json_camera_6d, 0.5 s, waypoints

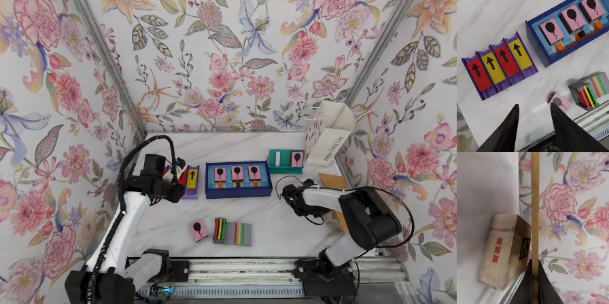R 437 212 824, 91 0 41, 32 -63 -71, 6. L -197 148 776, 22 23 95, 90 34 -28, 49. Camera 881, 0 -64 -77
{"right": {"position": [0.437, 0.212, 0.824], "rotation": [-0.255, -0.778, 0.574, 0.316, -0.629, -0.711], "gripper": 0.006}, "left": {"position": [-0.197, 0.148, 0.776], "rotation": [0.386, -0.913, 0.131, 0.897, 0.338, -0.285], "gripper": 0.049}}

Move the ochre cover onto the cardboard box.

{"right": {"position": [0.438, 0.223, 0.836], "rotation": [-0.255, -0.786, 0.563, 0.324, -0.618, -0.716], "gripper": 0.000}, "left": {"position": [-0.197, 0.148, 0.776], "rotation": [0.386, -0.913, 0.130, 0.897, 0.339, -0.285], "gripper": 0.050}}
